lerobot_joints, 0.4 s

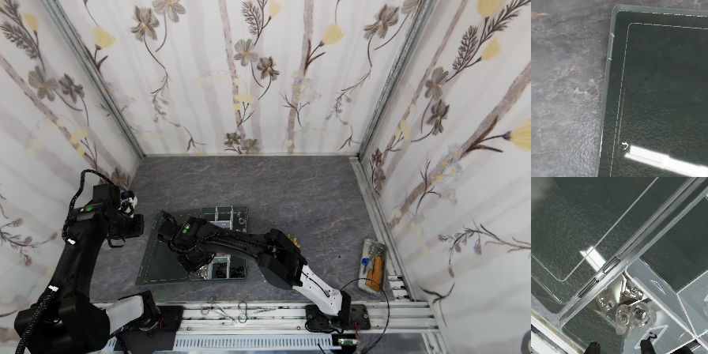R joints 71 131 120 -70 -3 26, 149 158 88, 0 15 -99, 70 -70 -11, 22. L joints 16 67 59 -64 3 5, 238 365 162, 32 5 -95, 16 -99 0, 20. Camera -130 -74 887, 64 0 -77, -1 -100 0
{"right_j1.pos": 70.6, "right_j2.pos": 131.5, "right_j3.pos": 120.5, "right_j4.pos": -69.8, "right_j5.pos": -2.8, "right_j6.pos": 26.4, "right_grip.pos": 24, "left_j1.pos": 16.2, "left_j2.pos": 66.8, "left_j3.pos": 59.2, "left_j4.pos": -63.6, "left_j5.pos": 3.1, "left_j6.pos": 4.7, "left_grip.pos": 22}

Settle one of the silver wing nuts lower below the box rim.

{"right_j1.pos": 69.7, "right_j2.pos": 102.2, "right_j3.pos": 82.7, "right_j4.pos": -48.3, "right_j5.pos": -0.1, "right_j6.pos": 17.5, "right_grip.pos": 23, "left_j1.pos": 16.2, "left_j2.pos": 66.8, "left_j3.pos": 59.2, "left_j4.pos": -63.6, "left_j5.pos": 3.1, "left_j6.pos": 4.7, "left_grip.pos": 21}
